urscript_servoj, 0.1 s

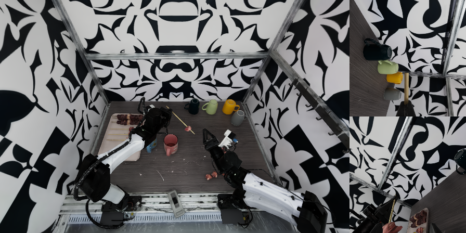R joints 49 47 21 33 31 56, 265 -133 281, 95 31 10, 24 -46 -86, 52. L joints -34 86 64 9 -7 -86, 414 48 279, 85 -45 -26, 18 -21 96, 3. Camera -128 41 909, 62 -2 -78, -2 -100 1
servoj([0.8475, 0.8259, 0.3600, 0.5698, 0.5350, 0.9834]) # right
rq_move(114) # right
servoj([-0.5866, 1.5077, 1.1120, 0.1563, -0.1180, -1.4969]) # left
rq_move(247) # left

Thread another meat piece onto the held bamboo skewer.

servoj([0.7048, 0.7123, 0.3080, 0.2878, 0.3532, 1.0001]) # right
servoj([-0.5501, 1.5087, 1.1161, 0.1531, -0.1244, -1.4988]) # left
rq_move(255) # left
